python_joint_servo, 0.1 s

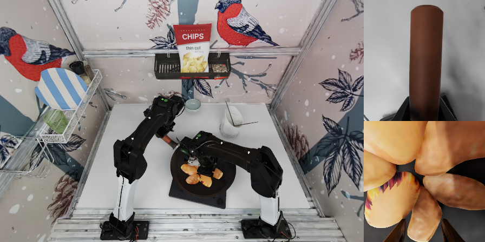R joints 52 113 93 -84 14 -14, 228 -85 100, 1 -33 -94, 92 -36 14, 44. L joints -28 122 126 -91 -20 -80, 390 162 182, 19 29 -94, 80 -60 -2, 31. Camera -119 51 884, 64 0 -77, -1 -100 -1
right.servo_j([0.901, 1.977, 1.623, -1.474, 0.240, -0.243])
right.gripper.move(0.044)
left.servo_j([-0.493, 2.133, 2.205, -1.596, -0.357, -1.401])
left.gripper.move(0.031)

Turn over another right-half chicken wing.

right.servo_j([0.903, 1.978, 1.624, -1.478, 0.243, -0.242])
left.gripper.move(0.025)
